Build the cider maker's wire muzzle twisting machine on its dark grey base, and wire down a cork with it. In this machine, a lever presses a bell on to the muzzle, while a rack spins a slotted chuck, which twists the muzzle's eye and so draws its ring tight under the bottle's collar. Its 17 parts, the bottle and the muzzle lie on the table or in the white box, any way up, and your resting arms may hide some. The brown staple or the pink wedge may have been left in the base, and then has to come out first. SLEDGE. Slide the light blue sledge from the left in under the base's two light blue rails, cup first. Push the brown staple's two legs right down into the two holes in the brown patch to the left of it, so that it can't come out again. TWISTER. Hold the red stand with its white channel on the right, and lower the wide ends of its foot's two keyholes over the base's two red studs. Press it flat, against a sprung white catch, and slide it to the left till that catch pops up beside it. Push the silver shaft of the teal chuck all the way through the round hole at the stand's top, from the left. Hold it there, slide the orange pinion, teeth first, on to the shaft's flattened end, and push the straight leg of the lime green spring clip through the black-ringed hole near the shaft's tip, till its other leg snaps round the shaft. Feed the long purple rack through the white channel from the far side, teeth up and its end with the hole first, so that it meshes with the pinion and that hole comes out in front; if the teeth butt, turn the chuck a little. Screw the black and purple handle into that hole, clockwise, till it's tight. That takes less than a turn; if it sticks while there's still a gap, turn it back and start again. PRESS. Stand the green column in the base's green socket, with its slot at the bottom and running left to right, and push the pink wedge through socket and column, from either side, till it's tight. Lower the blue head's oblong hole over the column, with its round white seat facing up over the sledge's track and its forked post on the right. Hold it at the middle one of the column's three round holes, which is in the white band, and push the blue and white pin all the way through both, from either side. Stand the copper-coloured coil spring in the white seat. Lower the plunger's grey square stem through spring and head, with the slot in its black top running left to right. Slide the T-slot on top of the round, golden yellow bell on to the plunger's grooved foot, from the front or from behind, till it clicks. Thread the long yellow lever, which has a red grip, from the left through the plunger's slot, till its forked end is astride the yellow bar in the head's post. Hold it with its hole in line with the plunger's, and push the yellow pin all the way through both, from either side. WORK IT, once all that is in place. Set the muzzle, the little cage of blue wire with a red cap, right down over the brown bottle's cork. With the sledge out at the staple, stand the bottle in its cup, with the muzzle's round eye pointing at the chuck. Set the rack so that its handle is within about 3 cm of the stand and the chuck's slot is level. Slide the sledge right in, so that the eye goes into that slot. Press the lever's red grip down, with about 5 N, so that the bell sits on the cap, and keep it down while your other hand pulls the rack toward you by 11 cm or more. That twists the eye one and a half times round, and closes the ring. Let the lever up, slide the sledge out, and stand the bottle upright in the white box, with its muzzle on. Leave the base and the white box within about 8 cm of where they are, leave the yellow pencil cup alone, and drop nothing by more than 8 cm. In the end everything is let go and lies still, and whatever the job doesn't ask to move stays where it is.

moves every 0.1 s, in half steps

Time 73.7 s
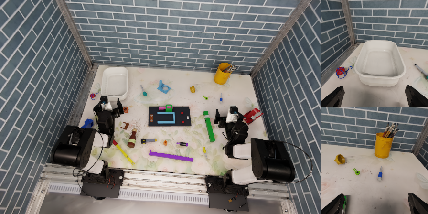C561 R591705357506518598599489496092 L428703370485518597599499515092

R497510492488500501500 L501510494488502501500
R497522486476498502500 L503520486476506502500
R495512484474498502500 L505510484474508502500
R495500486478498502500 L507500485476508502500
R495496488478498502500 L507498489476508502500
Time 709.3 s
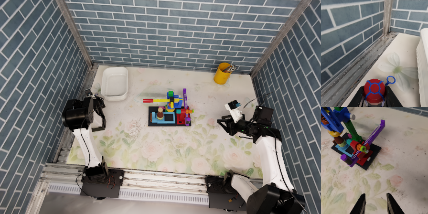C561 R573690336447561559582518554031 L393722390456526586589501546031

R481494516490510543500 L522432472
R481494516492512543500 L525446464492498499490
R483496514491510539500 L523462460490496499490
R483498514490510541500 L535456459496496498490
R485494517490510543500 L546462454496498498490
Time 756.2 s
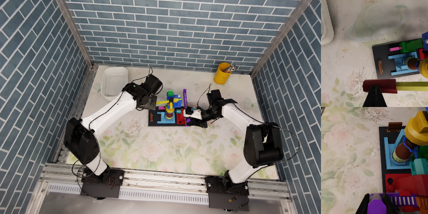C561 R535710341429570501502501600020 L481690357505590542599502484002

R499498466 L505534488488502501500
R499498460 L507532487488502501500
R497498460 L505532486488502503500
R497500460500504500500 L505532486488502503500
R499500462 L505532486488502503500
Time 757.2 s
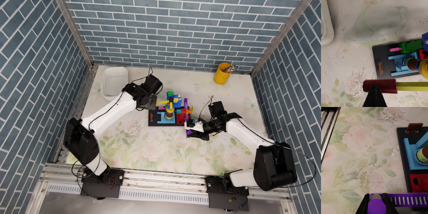C561 R535710325428569501502501600020 L481690357505590543599502485002

R501504462 L505532486486502503500
R501504462 L505532486486502503500
R501504462 L505532486486504503500
R500504474 L505532486486504503500
R500504476 L507532485486504503500
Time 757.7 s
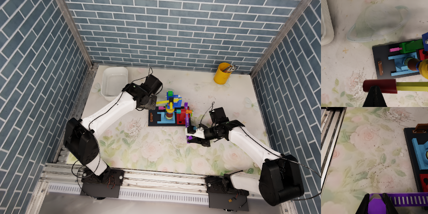C561 R535710318428569502502499600020 L481690357505590543599502485002

R500504476 L505532486486504503500
R500504474 L505532486486504503500
R499504470 L507532485486504503500
R497504468492498499500 L505532486486504503500
R497506468492498499500 L505532486486504503500
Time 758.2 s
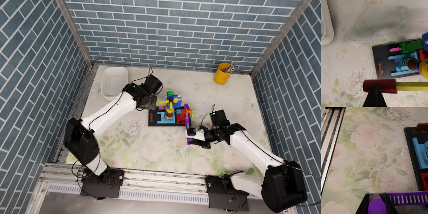C561 R535709316429570505504497600020 L481690357505590543599502485002

R499504468492498501500 L505532486486504503500
R499506462492496501500 L505532486486502503500
R499504464492496501500 L505532486486502503500
R497504470492498501500 L507532485486504503500
R498504476490498501500 L505532486486504503500
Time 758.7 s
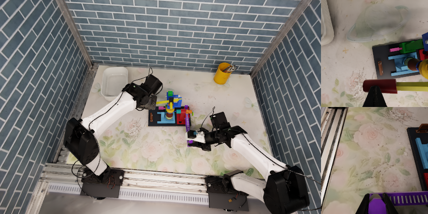C561 R535709313429570505503496600020 L481690357505590543599502485002

R498504480490498501500 L505532486486504503500
R498506480490498501500 L505532486486504503500
R498504480490498501500 L507532485486504503500
R498504480492498501500 L505532486486504503500
R498504482492498501500 L505532486486504503500
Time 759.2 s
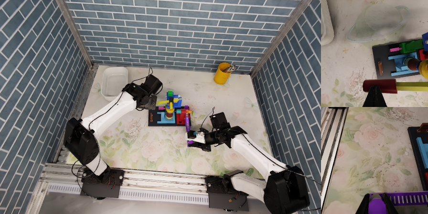C561 R535710313429570504503497600020 L481690357505590543599502485002

R499504484492498501500 L505532486486504503500
R499502486494498501500 L505532486486504503500
R499502486494498501500 L505532486486502501500
R499502486494498501500 L507532485486502501500
R499502486494498501500 L505532486486504503500
R499502486494498501500 L505532486486504503500
R499502488494498501500 L505532486486504503500
R499502488494498501500 L505532486486504503500
R499502488494498501500 L505532486486504503500
R499502488494498501500 L507532485486504503500
R499502486494498501500 L505532486486502503500
R499502494494498501510 L503520490488502501500
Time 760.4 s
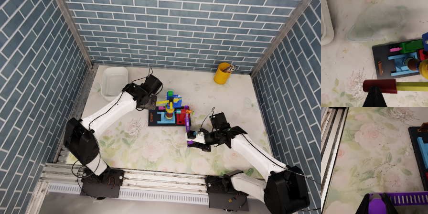C561 R535710312429570504503498600022 L481690357505590543599502485002

R500502500496498502510 L499508492490502501500
R504498504496498502513 L499496494492502499500
R507498511498498500507 L498486496494502499500
R515488513500498500506 L496474496494502499500
R523482514 L496462496494502499500
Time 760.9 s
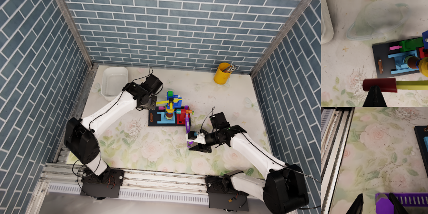C561 R535710310428570499501503600039 L481689356505591540599502484002

R531470515 L496452498
R537462515 L496446502
R538456517506502499500 L494442503504500496500
R536456519510502499500 L492440505504500496500
R526468520512500499500 L492444503506500495500
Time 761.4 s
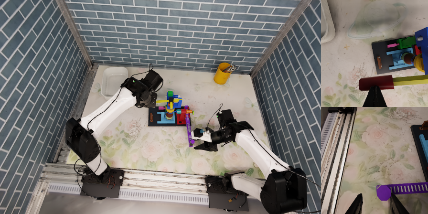C561 R541704310428569497502507600040 L481683355506592538599501483002

R518480521512500497500 L494448503506500495500
R513488531518500496500 L494454501506500495500
R512490545524502496500 L494454499506500495500
R511490553526504496500 L496452498508500497500
R511490555528504496500 L496452498510500495500
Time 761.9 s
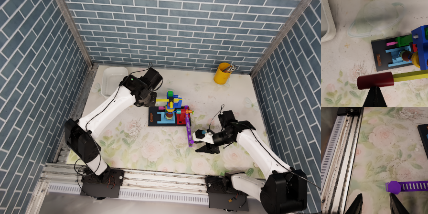C561 R542703307427568493501511599040 L481681354506593536599500483002

R510492551526504494500 L496454504510500495500
R508498541522502494500 L497456506512498495500
R507502530516502495500 L497456508512498495500
R506504520510500495500 L499456508512498495500
R503504512 L499456510512498495500
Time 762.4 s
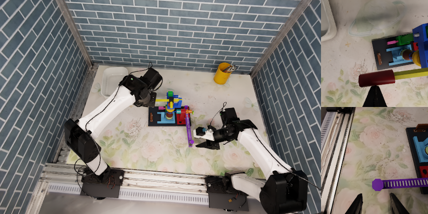C561 R543702312428570501502501600040 L481680353505593536599501483002

R501502506 L499456510512498495500
L499464508512498495500
L494478505508498497500
L492486503
L494488501
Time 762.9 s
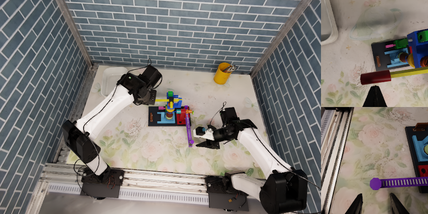C561 R543702313429570501502500600040 L481676354507592540599499483002

L496492502
L498496502
hold
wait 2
R517492513498518502500 L504504478516496499500
R534486525498534502500 L508504455532492497500
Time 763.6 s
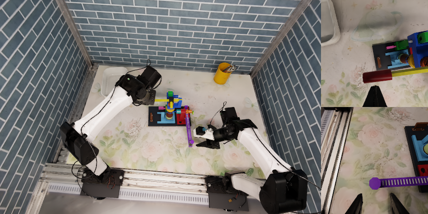C561 R544702314429570503505501600040 L480676352506590543599501484002

R543482532498542504500 L512510431542494494500
R543482528500540504500 L518502432547494490500
R536486523498534502500 L519504446547490488500
R540486527498538502500 L527522464545490488506
R547482532498544504500 L536538475545492488506
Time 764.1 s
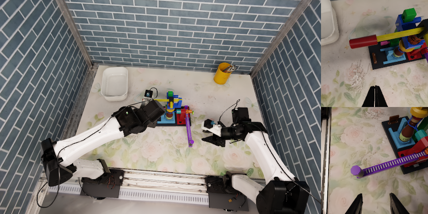C561 R553698320431569521530501596040 L484680335511576564598502481004

R556480539500548504500 L536548497543494488512
R558478541500550502500 L537546513539494487510
R556478541502550502500 L535536529537492485512
R558476543502550502500 L535530533535494485508
R558474543504550502500 L535530535531494485510
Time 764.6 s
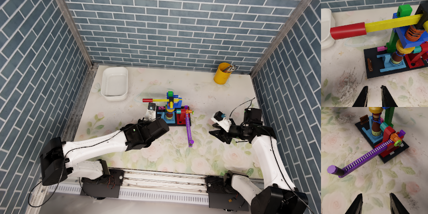C561 R564695326439568541557502582040 L488691336512562578599501483023

R558474543504548502500 L532536539527496490506
R552474540506544499500 L530538540525496492508
R550474540506540499500 L527536538525498492506
R545474534506536499500 L527534536523498492509
R543476532506532499500 L525532536523498492506
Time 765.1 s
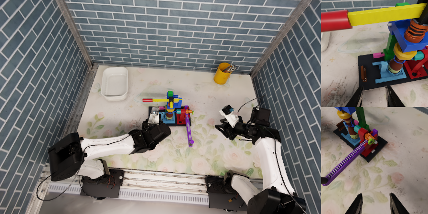C561 R572692332450568554575503566040 L493699341514551585599499484036

R530482523506524497500 L523530536523496492508
R522484518508516497500 L519530536524496494505
R515486513508510497500 L517532535522496494508
R511488511508506497500 L513532533520496496505
R511490509508506497500 L511534529518498496508
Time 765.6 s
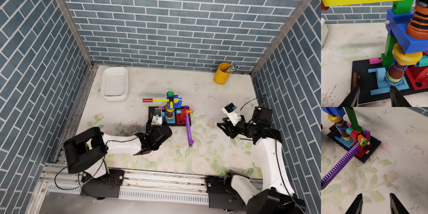C561 R574691333453567557579503561040 L497707346514541590599498486048

R509490509508506497500 L508534527516498499506
R509492507506504497500 L504522520512498499500
R505496506 L504520520510498499500
L502518518508500499500
L500524518
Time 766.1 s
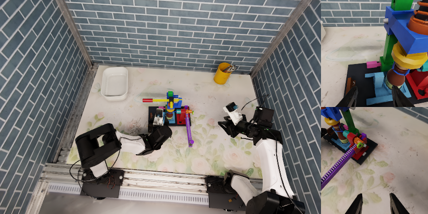C561 R576690334455566560580500560040 L499710350514535593599497486052

L495526516
L497524516
L497524516500500504500
L499526516499502506500
L502524518499502506500
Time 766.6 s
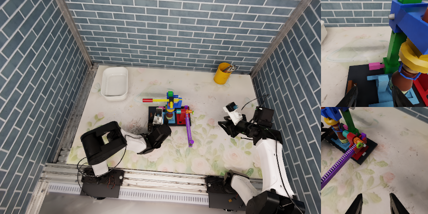C561 R576690334455566560580500560040 L497713353512534593599498488052

L505518514
L509514509
L511510507
L510508505
L510508505
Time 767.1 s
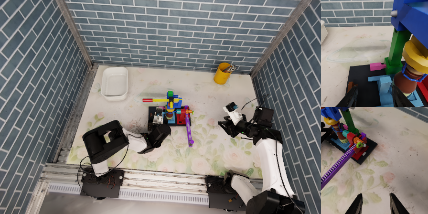C561 R576690334455566560580500560040 L497714354511534593599499488052

L508508503
L504506504
L502502502
hold
hold
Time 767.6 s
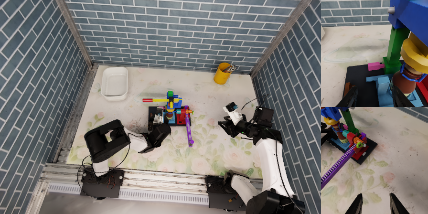C561 R576690334455566560580500560040 L498715354513535593599500486052

hold
L503502508
L503504516500502498500
L504506524
L504508526
L502508520
L499506514
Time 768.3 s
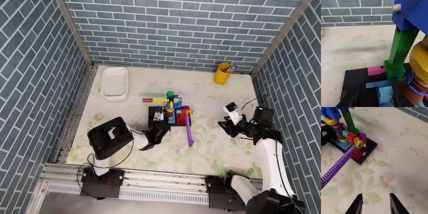C561 R576690334455566560580500560040 L498716359513535593599499486052

L491502507
L484502501
L476504498
L469504495
L461504495
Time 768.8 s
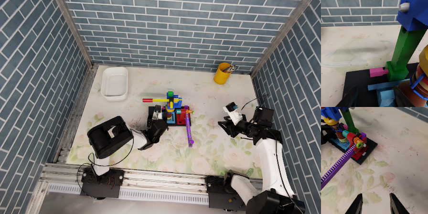C561 R576690334455566560580500560040 L496717360515535593599498485052

L459500495
L457494496
L455494494
L457494494
L463494493502498502500
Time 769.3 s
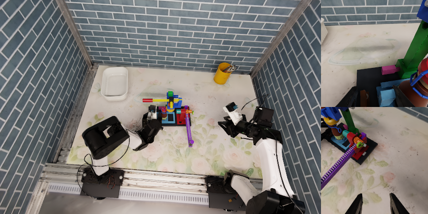C561 R576690334455566560580500560040 L490717360514535593599499486052

L469494495
L473494494
L471496494
L469496495
L469496493
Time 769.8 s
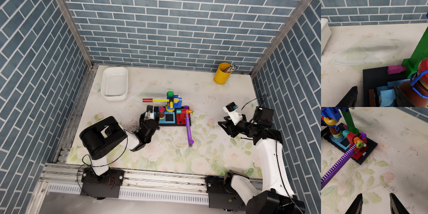C561 R576690334455566560580500560040 L486717360514535593599499486052

L475496494
L483496493
L489496493
L489496493
L489496493
L489496493
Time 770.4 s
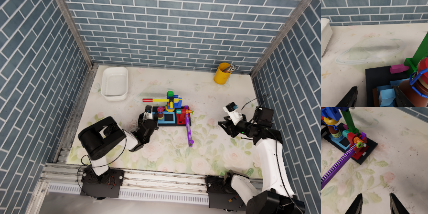C561 R576690334455566560580500560040 L485717360514535593599499485052

L490496495
L490498497
L492500499
L492500501
L492500501
L492500501
L492500501
L492500501
L492500501
L492500501
L492500501
L492500501
L492500501
L498502498498496502500
L504502496498494502500
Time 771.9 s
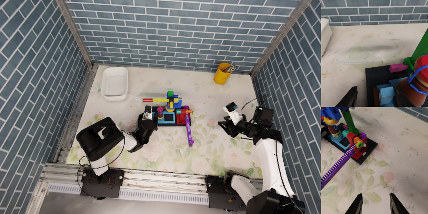C561 R576690334455566560580500560040 L484716359515535593599499485053

L499500484498492504500
L494498474496492504500
L488498455496490502500
L481500437494488503500
L494518430490486501500
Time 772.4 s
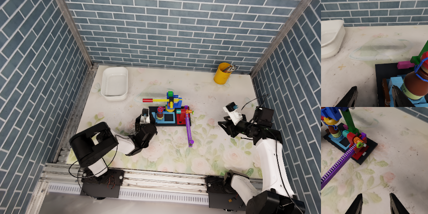C561 R576690334455566560580500560040 L479714352504533594600501495053

L520534430486488499500
L534542449484488499500
L543540468482488500500
L549532486482490500500
L549528490482490500500
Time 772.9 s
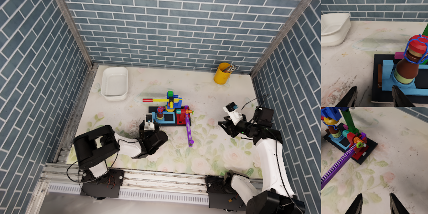C561 R576690334455566560580500560040 L483716346494536593600501506053

L550526494482492502500
L554524495482492502500
L554522497482492502500
L556520499482492502500
L554520499482494502500
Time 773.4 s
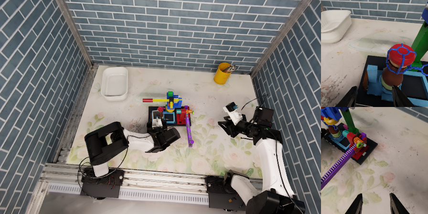C561 R576690334455566560580500560040 L492714349486539591599499516053

L550520498482496502500
L544526502482498502500
L539528505482498502500
L535530505484500501500
L528530500484502501500
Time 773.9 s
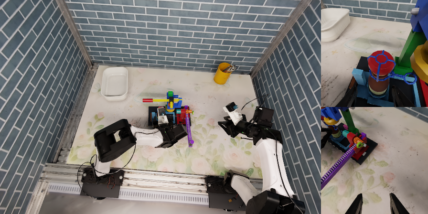C561 R576690334455566560580500560040 L498714351482541589598498521053

L520532500484504501500
L516536505486504501500
L517538509486504499500
L519538510486506499500
L523536510486506497500
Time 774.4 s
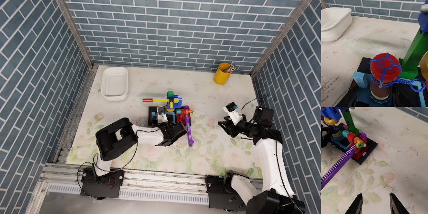C561 R576690334455566560580500560040 L496715353479541589597499523053

L527534506486508497500
L528534500486510497500
L530532495486510497500
L530532495486510497500
L528534494486510499500
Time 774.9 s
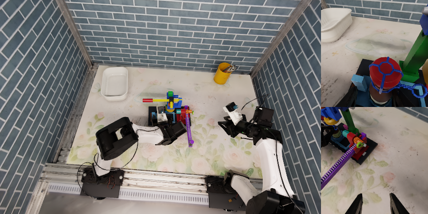C561 R576690334455566560580500560040 L496715354479541589597499524053

L528534494484510499500
L526528494486508497500
L524518494490508495500
L516510495492506497500
L508508495494504501500
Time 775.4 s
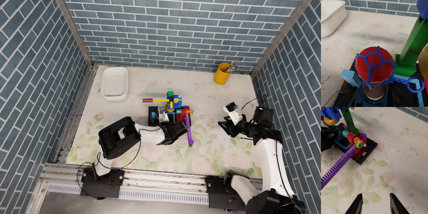C561 R576690334455566560580500560040 L499719354482546587598499521053

L502504498
hold
hold
hold
hold
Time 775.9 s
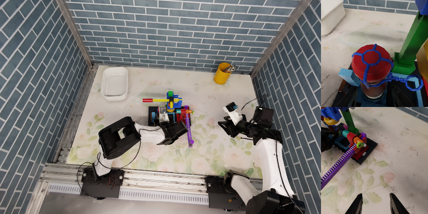C561 R576690334455566560580500560040 L499719354483547586598500520053

L501504508
L503504514502500498500
L505504516
L503502516
L500504520
